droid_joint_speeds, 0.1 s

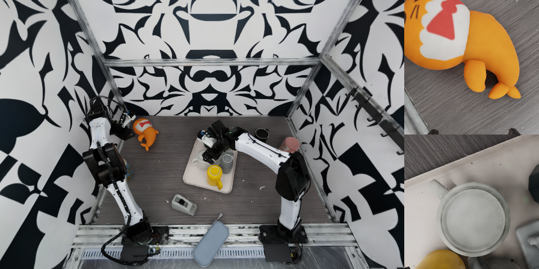R joints 41 111 97 -52 -6 -14, 346 12 142, 25 34 -91, 82 -57 1, 93. L joints 26 123 115 -62 25 57, 475 454 151, 46 -25 -85, -56 -83 -6, 55. Camera -126 63 885, 63 -1 -78, -1 -100 1

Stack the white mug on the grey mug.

[0.00, 0.00, 0.00, 0.00, 0.00, 0.00, 0.00, 0.03, 0.06, 0.10, -0.01, 0.01, 0.00, 0.43]
